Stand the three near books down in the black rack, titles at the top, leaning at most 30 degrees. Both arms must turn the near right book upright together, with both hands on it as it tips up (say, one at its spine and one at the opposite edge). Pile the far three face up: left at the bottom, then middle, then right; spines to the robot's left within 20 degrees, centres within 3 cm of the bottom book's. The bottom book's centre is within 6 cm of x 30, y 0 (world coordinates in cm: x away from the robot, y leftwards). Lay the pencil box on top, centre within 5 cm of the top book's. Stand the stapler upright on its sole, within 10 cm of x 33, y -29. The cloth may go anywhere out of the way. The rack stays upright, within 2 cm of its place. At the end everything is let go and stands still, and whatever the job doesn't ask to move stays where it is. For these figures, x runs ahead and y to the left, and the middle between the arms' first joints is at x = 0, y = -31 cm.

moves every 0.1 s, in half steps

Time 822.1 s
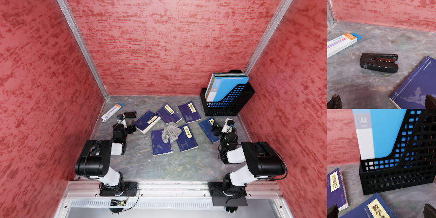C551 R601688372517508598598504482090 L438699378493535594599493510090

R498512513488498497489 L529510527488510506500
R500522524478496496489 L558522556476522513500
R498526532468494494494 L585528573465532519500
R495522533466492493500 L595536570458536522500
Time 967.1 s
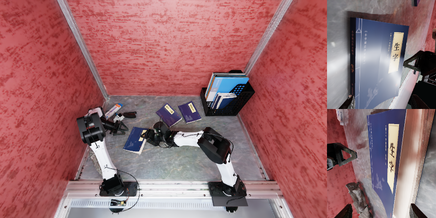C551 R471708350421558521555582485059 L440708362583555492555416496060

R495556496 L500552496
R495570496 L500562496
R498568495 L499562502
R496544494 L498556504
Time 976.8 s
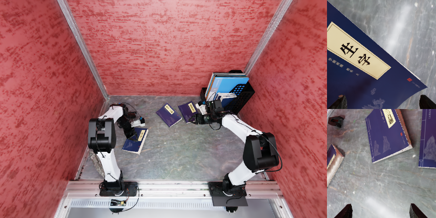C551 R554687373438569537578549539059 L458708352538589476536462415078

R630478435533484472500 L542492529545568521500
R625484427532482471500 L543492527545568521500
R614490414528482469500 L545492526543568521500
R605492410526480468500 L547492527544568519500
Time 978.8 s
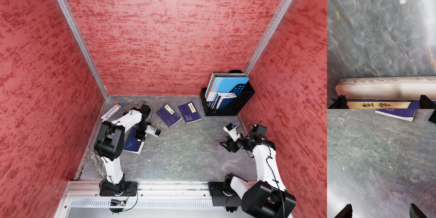C551 R594688338461575553581501558059 L473711356508600497472499404078

R503494504
R503494504
R503496504
R503496504
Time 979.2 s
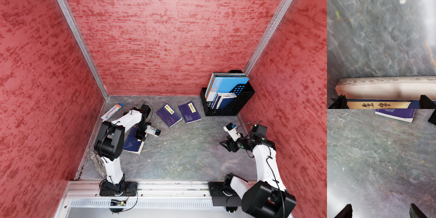C551 R594687338461575553581501558059 L473711356508600497472499404078

R502496501
R502498501
hold
hold
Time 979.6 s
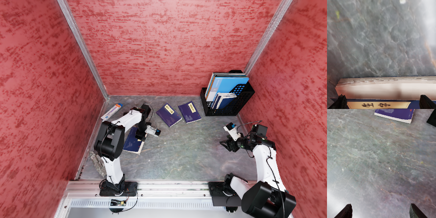C551 R594687338461575554582501558059 L473711356508600497473499404078

hold
L506518505500498500500
L513536510500496500500
L518550518500494500500
L520558518500494500500
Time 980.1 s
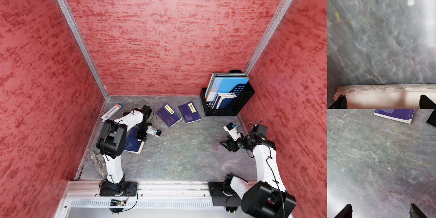C551 R594687338461575554582501558059 L474716357508600496474498403078

L516554514
L511548510
L506538505
L503532504
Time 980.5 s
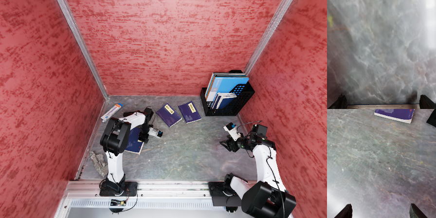C551 R594687338461575554582501558059 L475722358507600496476498403078

L498522504
L496514505
L488510506
L484508506
L474508508501500503500
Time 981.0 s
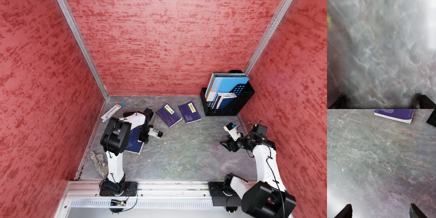C551 R594687338461575554582501558059 L475723358508600496476498403078

L463508509502500505500
L448508515501494507500
L439510516501486507500
L427510519500478504500
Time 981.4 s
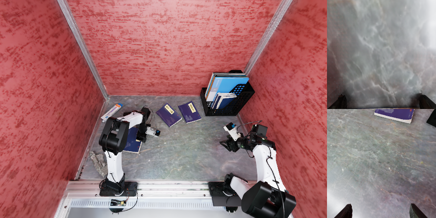C551 R594687338461575554582501558059 L470723361507600497481499402078

L420510520498470504500
L412508518498466504500
L410508517498466504500
L424508511499472502500
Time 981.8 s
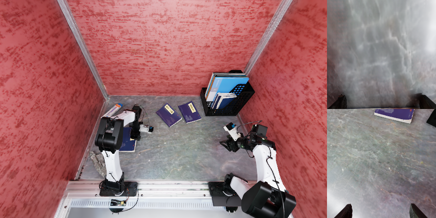C551 R594687338461575554582501558059 L457723364507600499497499400078

L440508505497478501500
L470506497496488498500
L494504490495494497500
L509492486493498497500
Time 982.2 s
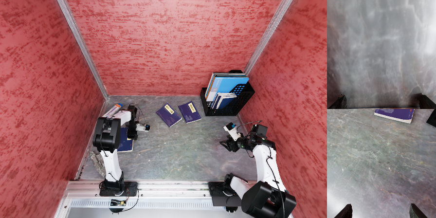C551 R594687338461575554582501558059 L453723365507600499504499400078

L518480482491498496500
L523458493497500496500
L528438511504502497500
L524444516508502497500
